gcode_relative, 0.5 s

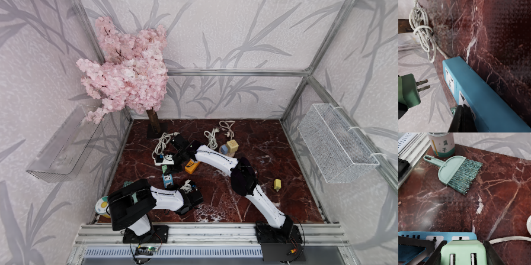R 276 240 104, -23 71 -66, 95 32 1, 41. L 213 216 40, 74 45 -50, -45 -23 -86, 0. Camera -122 64 890, 64 0 -77, 0 -100 0

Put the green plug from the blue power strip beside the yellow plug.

T1 G91 G1 X-1.3 Y0.9 Z9.5 A1.2 B0.1 C0.3 S0.0
